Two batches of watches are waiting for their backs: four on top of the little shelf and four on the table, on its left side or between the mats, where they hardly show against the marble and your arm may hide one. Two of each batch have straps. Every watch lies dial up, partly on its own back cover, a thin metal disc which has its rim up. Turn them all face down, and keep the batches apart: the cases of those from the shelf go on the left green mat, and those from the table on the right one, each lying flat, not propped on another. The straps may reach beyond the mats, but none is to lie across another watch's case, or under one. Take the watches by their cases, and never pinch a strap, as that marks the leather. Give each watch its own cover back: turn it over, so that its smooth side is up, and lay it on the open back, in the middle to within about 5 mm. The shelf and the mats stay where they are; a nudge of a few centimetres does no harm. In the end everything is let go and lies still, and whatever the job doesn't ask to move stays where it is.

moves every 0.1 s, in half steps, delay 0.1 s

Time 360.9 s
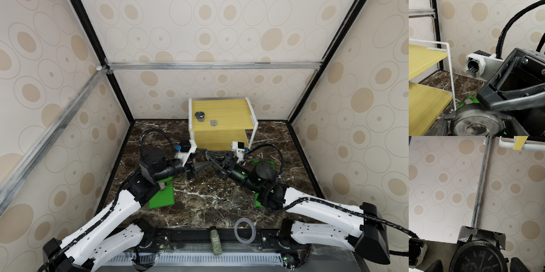C550 R503630333415487550495598518058 L505630333593502536536498407052

L498494496
R512500499 L485494492
R526500499 L472494487
R539502503502502498500 L459510493497500504500
R547510506501502494500 L451532498491500511500
R531522520504506481500 L456566516479500523500
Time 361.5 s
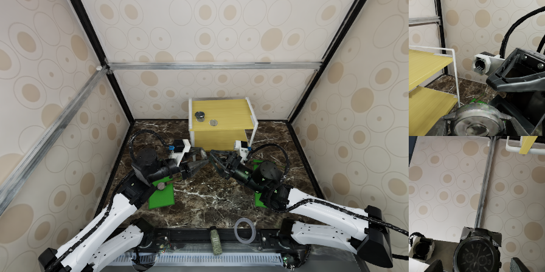C550 R508627333416484551493598520058 L498627333592500540540501408052

R512530529506508469500 L461588527472500532500
R497532527504506469500 L476578519473502529500
R495518529508508467500 L476574521473502529500
R496510533510508465500 L472572522474502531500
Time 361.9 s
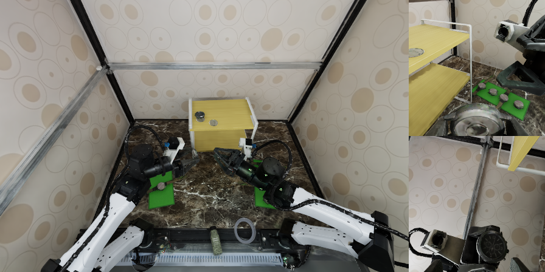C550 R509629337416492554506597523058 L492637339589516543545495411052

R498510532510508465500 L470568522475502529500
R501512538511510462500 L466570522475500529500
R501518540511510458500 L464576521474500531500
R501518538509510463500 L468568516475502527500
